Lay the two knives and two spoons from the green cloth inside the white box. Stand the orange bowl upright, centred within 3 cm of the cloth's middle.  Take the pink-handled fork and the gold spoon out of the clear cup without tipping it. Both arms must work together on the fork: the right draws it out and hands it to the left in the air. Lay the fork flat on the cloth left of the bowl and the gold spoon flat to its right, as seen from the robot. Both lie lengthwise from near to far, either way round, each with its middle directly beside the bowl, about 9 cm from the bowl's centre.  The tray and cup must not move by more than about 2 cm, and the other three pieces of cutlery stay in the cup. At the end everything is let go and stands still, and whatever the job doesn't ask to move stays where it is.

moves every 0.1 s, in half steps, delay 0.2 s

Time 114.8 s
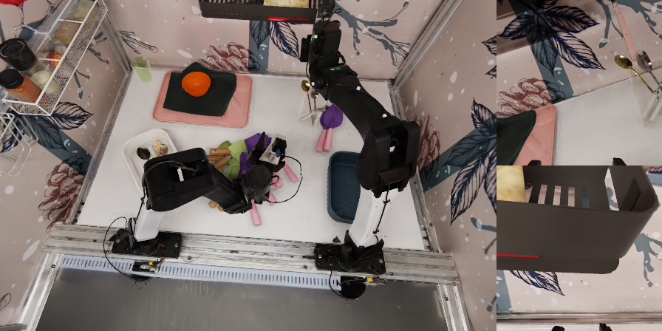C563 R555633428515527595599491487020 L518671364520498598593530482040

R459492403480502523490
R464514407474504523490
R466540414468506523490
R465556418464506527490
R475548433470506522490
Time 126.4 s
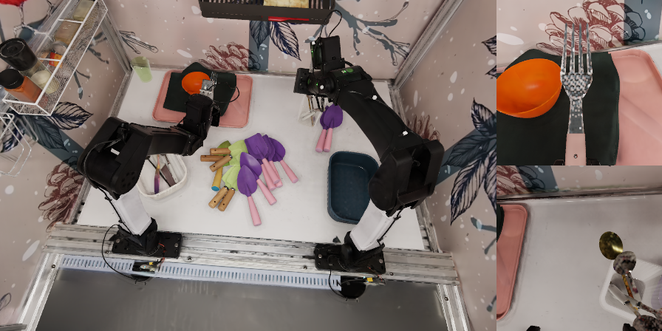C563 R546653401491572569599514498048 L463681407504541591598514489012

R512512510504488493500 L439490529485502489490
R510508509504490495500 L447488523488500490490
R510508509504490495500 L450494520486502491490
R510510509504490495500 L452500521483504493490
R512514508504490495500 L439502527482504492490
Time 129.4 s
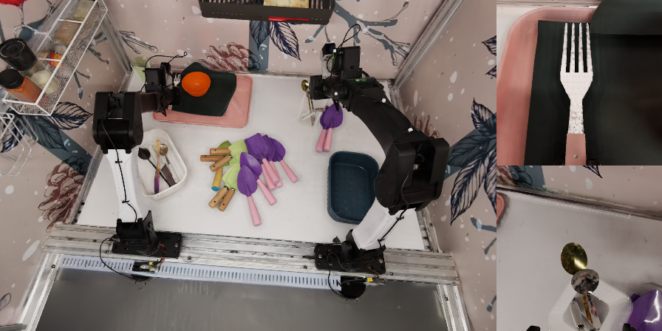C563 R558660406489568572599500515048 L426708439504568574600500495012

R499514502 L505504510
R497514503 L506502508
R497514501 L506502508
R499514502 L505502506
R499512502 L503502503
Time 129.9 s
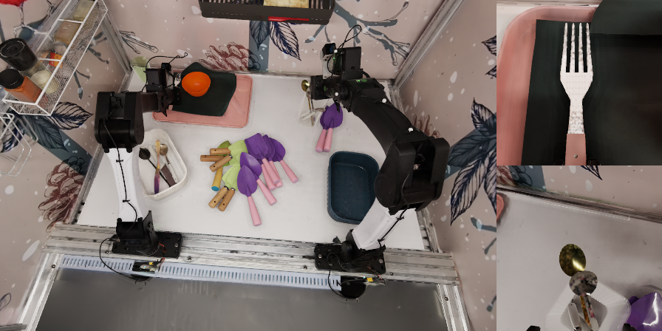C563 R558661406488568573599500517048 L426709440504567574600501495012

R499508502
R499508502
R499508502
R499508502
R499508502
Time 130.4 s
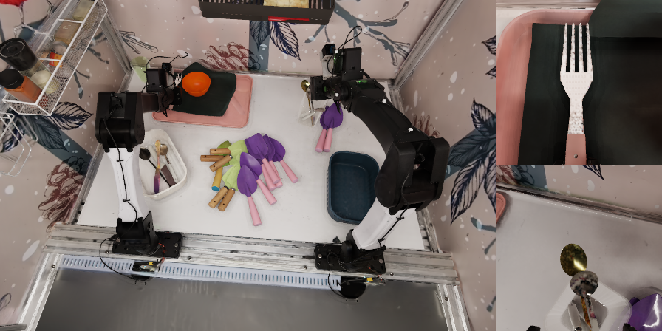C563 R558661406487567573598500518048 L426709440505566575600500493012

R499508502
R500504500
hold
hold
hold
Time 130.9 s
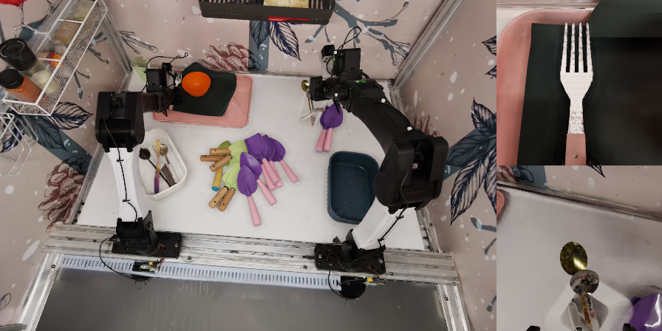C563 R558662407487568572598500518048 L426709440505566575600500493012

R500500500500500500507 L500500500500500500516
R500500500500500500507 L500500500500500500516
L500502500500500500513
hold
hold
hold
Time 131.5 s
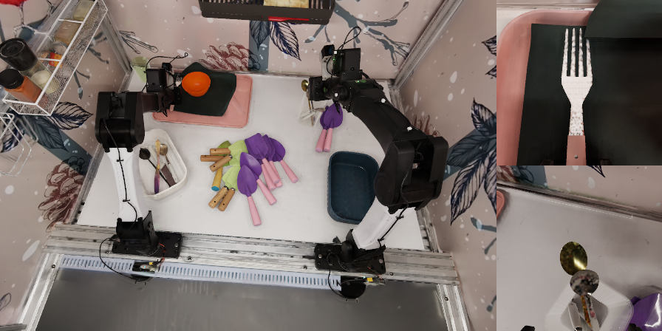C563 R558662407487568572598500518054 L426709440505566575600500493026

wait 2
L498484485
L498468472
L498444453
L497422436
L496406438
L498398441
L497404436
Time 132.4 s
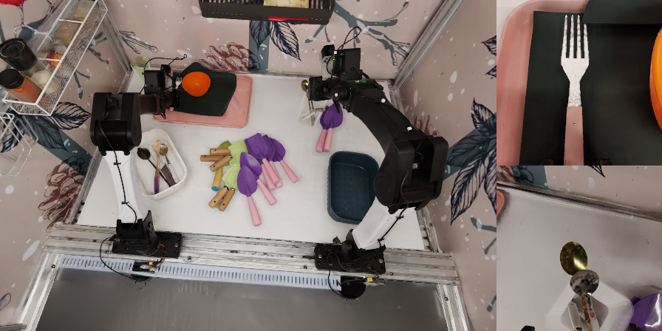C563 R558662407487568572598500518054 L426703433505567574600500493026

L495418427
L495444442
L512454441500500500500
L527460433504502501500
L540460420508502502500
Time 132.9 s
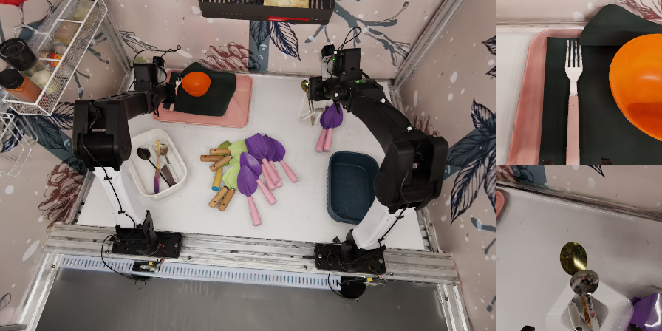C563 R558662407487568572598500518054 L426688426505564576600500493026

L557450432518502503500
L565446447526502504500
L565452453528498505500
L537462470522494503500
L532462470525492501500
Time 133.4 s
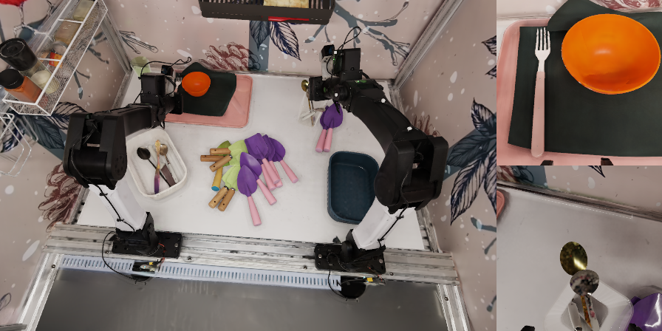C563 R558662407487568572598500518054 L440686412510561578599503485026

L537458468527494502500
L549460457529494503500
L537460470525494501500
R498504506498498499500 L536456471525494500500
R497508510499496497500 L535456467527492500500
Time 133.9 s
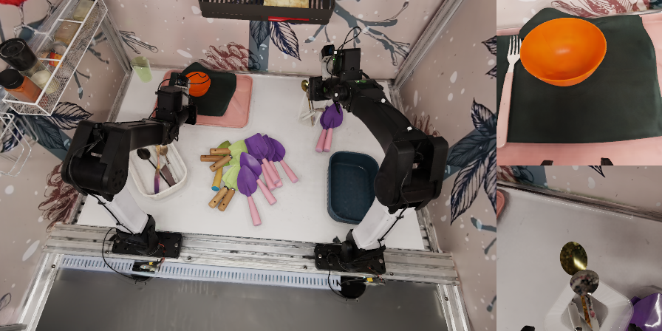C563 R558662407487568572598500518054 L453685404512554584598507481026

R495510515497494497500 L547458456529492501500
R496500513499494497500 L536462465523494499500
R493496521501492496500 L531460468526492498500
R493498523500488494500 L529458467528490498500
R491508529499486491500 L543460457530492499500
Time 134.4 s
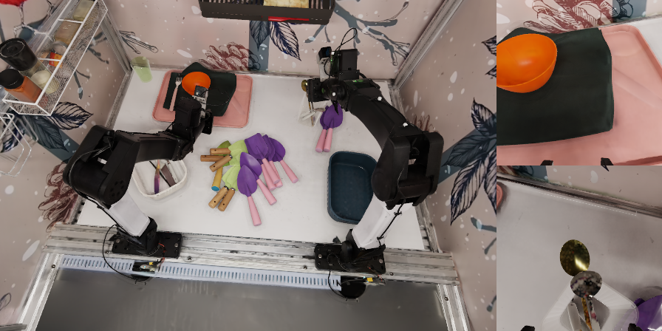C563 R557665408486570570598499520054 L464683398514545588597511479026

R494508519498490493500 L534462466524492497500
R494512519496488492500 L528462469524490497500
R491510522496486492500 L527466467526490498500
R488512532497484491500 L541474456525492500500
R492512520496488492500 L528484465518492502500
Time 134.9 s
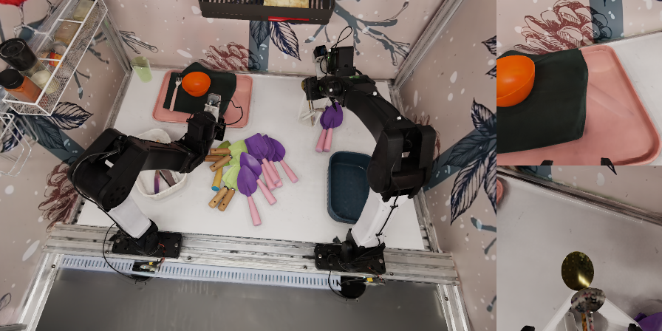C563 R556668414485571569596495527054 L475679392516532593597514479026

R493516517495490494500 L525486468518492502500
R493514517497492497500 L525484466520490502500
R490514524497492495500 L541486456522492505500
R493510517499494497500 L528490465518494503500
R494510513499494497500 L525486468518492503500
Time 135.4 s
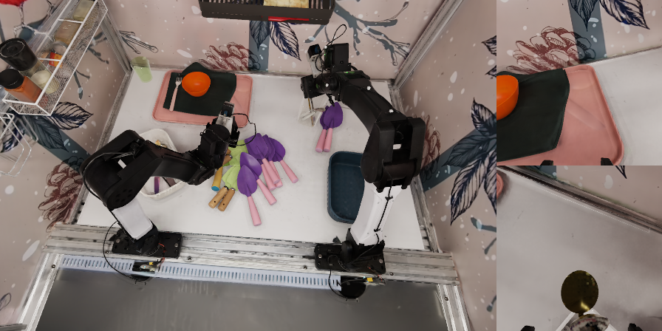C563 R555672419484572567594492532055 L489677384519521596596518477026

R495508511 L527480468520490502500
R493508517 L540482460522492503500
R492510520 L557478453525496501500
R493510523 L555470458527494500500
R492504518 L537466470524492497500
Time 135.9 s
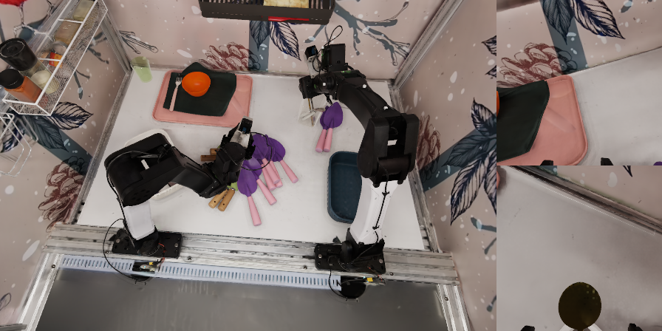C563 R554676421484574566594491534055 L501678375522512597594524475026

R493502521 L530466472521492498500
R493500523 L525468474520492498500
R493500523 L524474478517492499500
R493500521 L519482479513492500500
R494500519 L514484481511492499500
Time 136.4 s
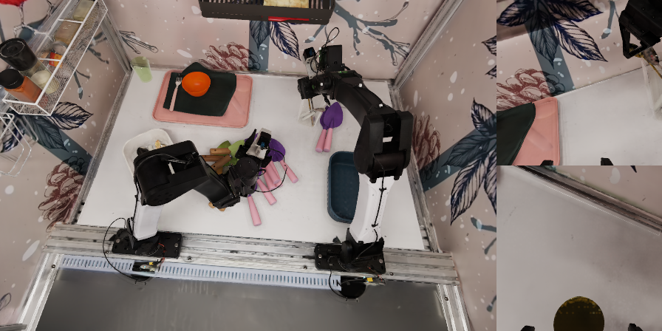C563 R554679423484574565594491534055 L512674369524499597593528477026

R494496519 L509486486508494500500
R494494519 L505488489508494500500
R495492515 L498492493504494501500
R495492515 L498494493504494501500
R494492513 L500496492
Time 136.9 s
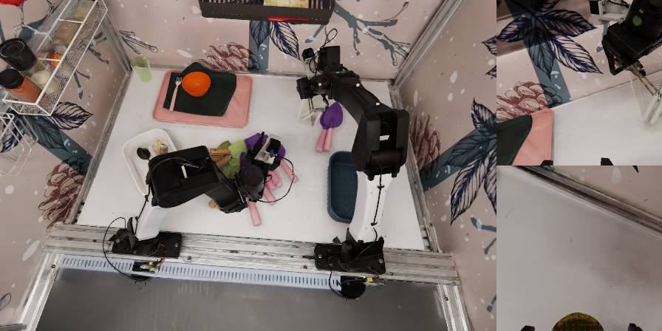C563 R554681425484574565594491534055 L517673366524494597593529479026

R495494515 L505496491504496501500
R495494515 L505498489
R496492513 L502498492
R495492511 L497498495
R495490509 L492498498
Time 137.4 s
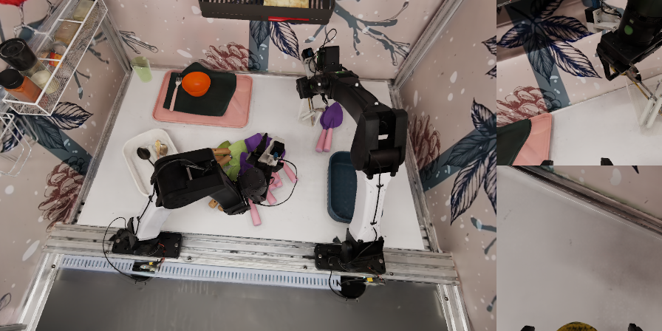C563 R553682426484574565594491534055 L519672364524492597593530480026

R495490509 L492502500
R495490509 L492502500
R496492507 L492502500
R496496505 L494502498
L496502499
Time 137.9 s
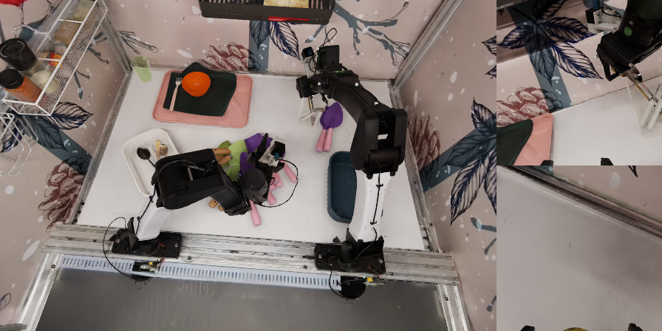C563 R553680427483573566594491534055 L518672364522491597594530481026

hold
hold
R498498499500500500460
R498498499500500500460
R498498499500500500463
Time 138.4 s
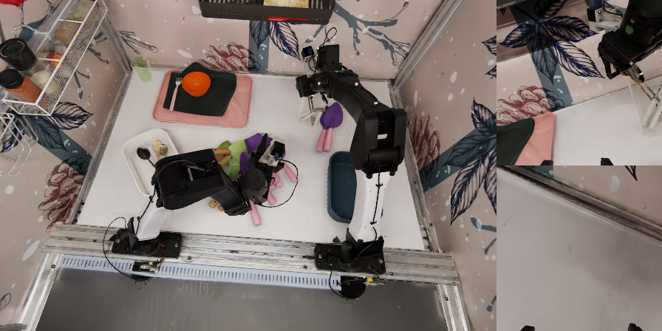C563 R553681427483573566594491534037 L518672364522492597594530482026

R501500498498500499470
R501500498498500499470
R499500497498500499470
R499502496
R499504496
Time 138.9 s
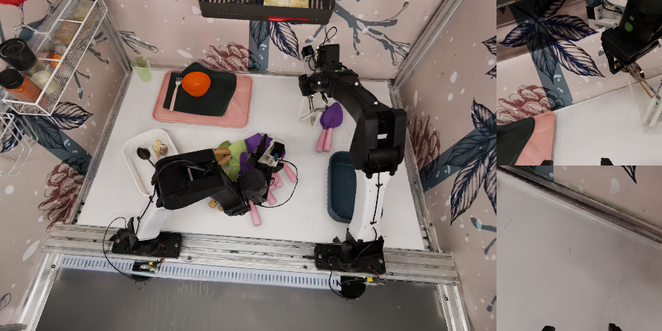C563 R553680428483573567594491534031 L518672364522492597594530482026

R501504496
hold
hold
R501480498506500502490 L500498500502500501514
R500458500511500505490 L500498500502500501514
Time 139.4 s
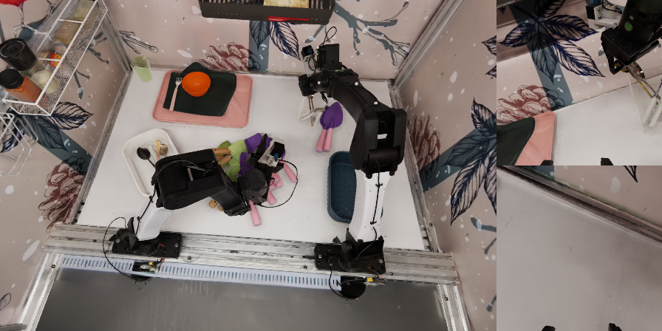C563 R553680427483573566594491534031 L518672364522492597594530482026

R499434504526500512490 L500498500503500499508
R496410507538500520490
R498388508551500524490
R498370512558502529490
R503362509563502532490
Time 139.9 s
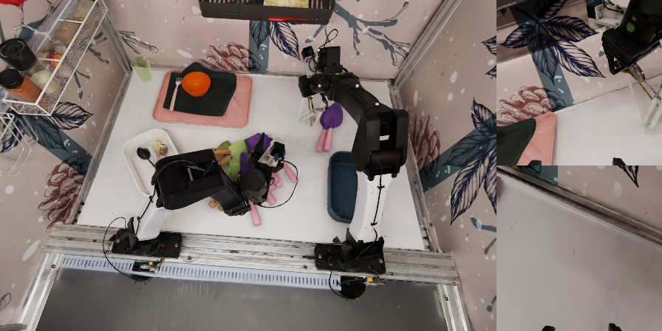C563 R552678426479568571593492535031 L518672364522491597594530482040

R508356507567502533490 L500504500
R514356496568502536490 L500506500
R519352487569502534490 L502508501
R515346486560502529490 L502508501
R514336488553500525490 L500506500
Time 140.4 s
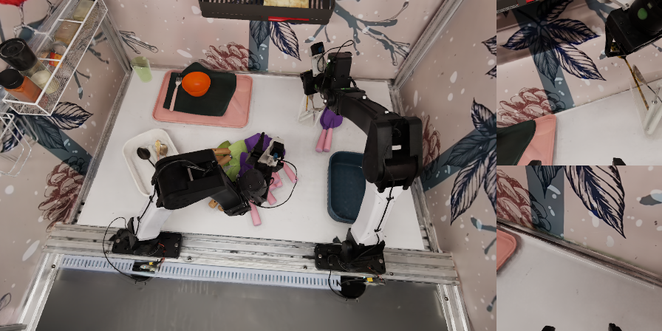C563 R552665425471541587595498533031 L518671364522490597594529482040

R511330493541500517490
R511338491529500513490
R511372493520502508490
R501390471505506510490
R489408446493510510490
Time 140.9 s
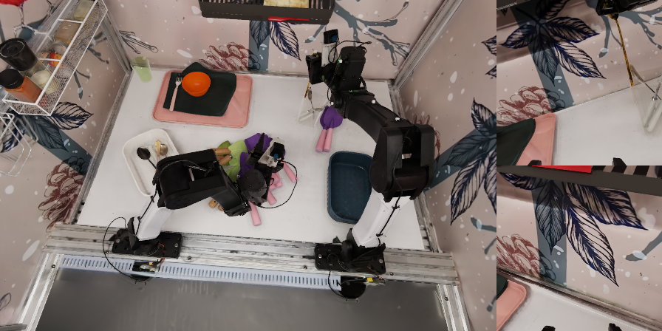C563 R553643425468521592595499533031 L518672364522491597594530482040

R493424448491512510490
R480440435484514510490
R479466426477520512490
R483488428474520511490
R481504427469524513490
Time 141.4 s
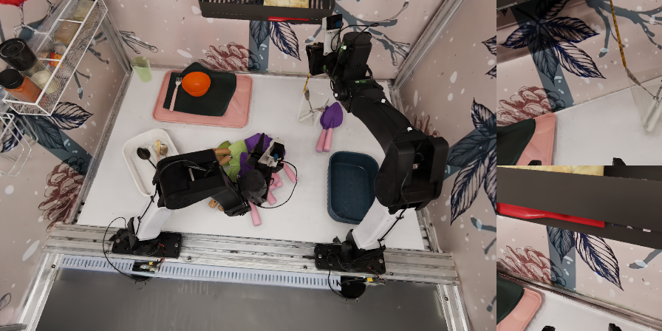C563 R548634417470528591595505530031 L518672364522491597594530482040

R482516430462528513490
R482532438456532514490
R480534443455534515490
R485536455457536516490
R488552465456536514490
